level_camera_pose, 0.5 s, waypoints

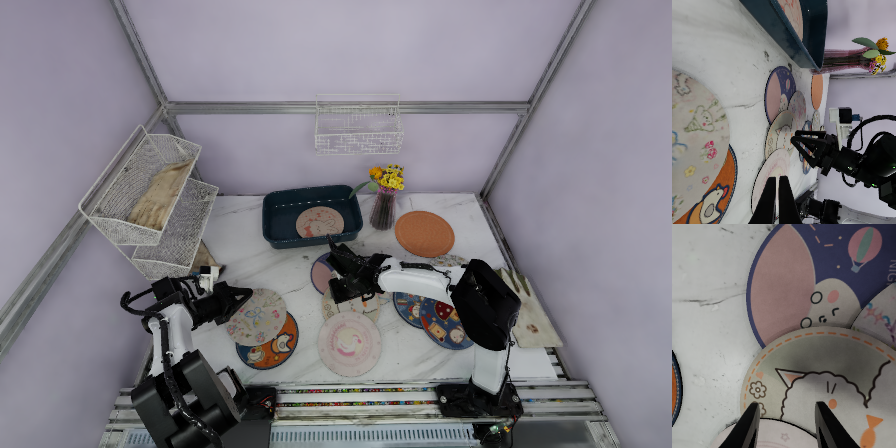R 12 815 408, -31 92 25, 90 19 40, 39. L -232 728 362, 66 45 60, 44 -88 17, 0. Camera 877, 0 77 64, 100 0 0
R503704352469592525590519540039 L442682341566545560544412517000

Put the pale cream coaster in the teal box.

R501697355464588531589522541038 L444680346565544562543412518000
